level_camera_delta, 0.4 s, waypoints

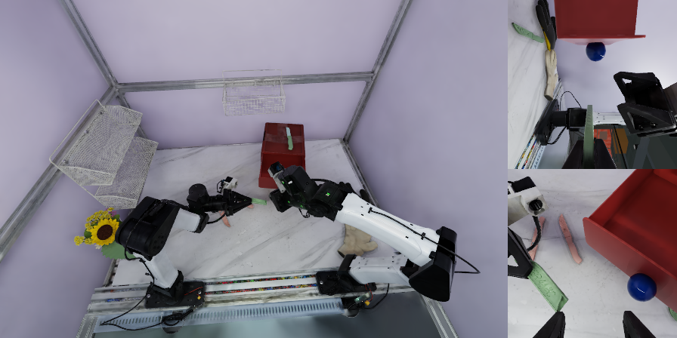R 72 618 387, -38 73 57, 84 1 55, 46. L -34 669 386, 100 -1 5, -1 -100 2, 6. Camera 847, -1 78 63, 100 2 0

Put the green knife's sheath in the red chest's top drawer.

R485507484488435486499 L500500500500500500494
